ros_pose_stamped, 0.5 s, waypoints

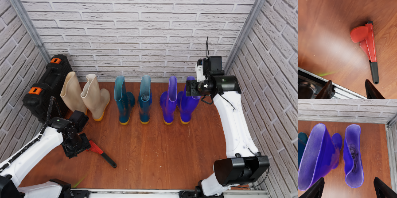R 397 -278 327, 63 4 -78, 6 -100 0, 80. L 184 252 114, 3 2 -100, 56 -83 -1, 51. Camera -114 -58 892, 62 -1 -78, 0 -100 1
right_pose: {position: {x: 0.3971, y: -0.2784, z: 0.3266}, orientation: {x: -0.942, y: -0.027, z: -0.334, w: 0.009}}
right_gripper: {position: 0.0801}
left_pose: {position: {x: 0.1842, y: 0.2523, z: 0.1136}, orientation: {x: -0.955, y: -0.296, z: -0.016, w: 0.008}}
left_gripper: {position: 0.0513}

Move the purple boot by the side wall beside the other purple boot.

finished: true
